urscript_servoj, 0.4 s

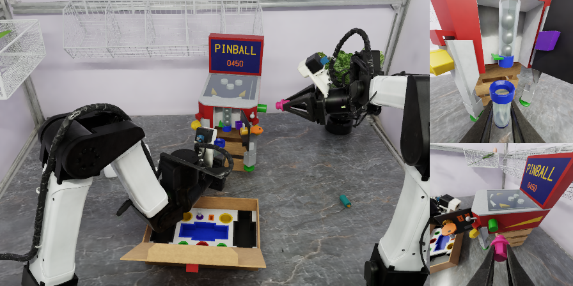R joints -5 93 70 -20 -67 -45, 402 -186 238, 38 88 -28, 92 -38 5, 19. L joints -49 112 38 71 -21 -1, 360 -13 123, 89 -45 -7, -45 -89 1, 24. Camera -357 22 678, 81 -3 -58, -4 -100 0
servoj([-0.0834, 1.6312, 1.2149, -0.3469, -1.1618, -0.7770]) # right
rq_move(200) # right
servoj([-0.8508, 1.9610, 0.6628, 1.2419, -0.3733, -0.0259]) # left
rq_move(187) # left

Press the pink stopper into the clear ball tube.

servoj([-0.0694, 1.6565, 1.2002, -0.3522, -1.2027, -0.7736]) # right
rq_move(235) # right
rq_move(219) # left
